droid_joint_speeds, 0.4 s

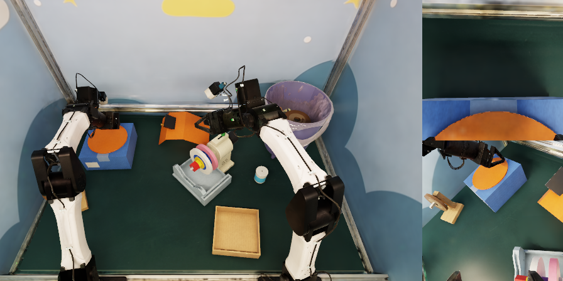R joints 20 106 109 -44 -43 1, 415 -29 316, 29 83 -48, 73 -51 -45, 48. L joints 9 135 124 -43 3 4, 593 379 126, 59 2 -81, 5 -100 0, 84. Camera -133 -43 882, 64 -2 -76, 0 -100 2

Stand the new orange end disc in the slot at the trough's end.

[0.09, 0.11, 0.22, -0.23, -0.21, 0.57, 0.57, 0.00, 0.00, -0.01, 0.01, 0.01, 0.01, 0.08]
